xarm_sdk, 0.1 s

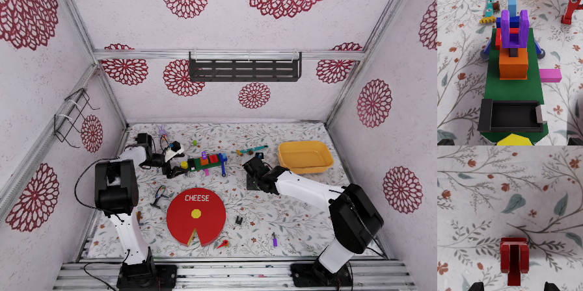R 335 -107 80, 51 -2 -86, -4 -100 0, 44. L 421 210 99, 23 -83 -50, -97 -25 -1, 81. Camera -129 61 885, 64 -1 -77, -1 -100 0
right.set_servo_cartesian([335.3, -106.6, 79.9, -179.9, -30.9, -2.2])
right.set_gripper_position(426)
left.set_servo_cartesian([420.6, 210.3, 98.8, -178.5, -59.8, -76.6])
left.set_gripper_position(792)

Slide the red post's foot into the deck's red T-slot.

right.set_servo_cartesian([343.3, -106.8, 66.8, -179.6, -30.2, -2.4])
right.set_gripper_position(431)
left.set_servo_cartesian([423.1, 195.3, 87.1, -179.7, -59.5, -75.7])
left.set_gripper_position(802)
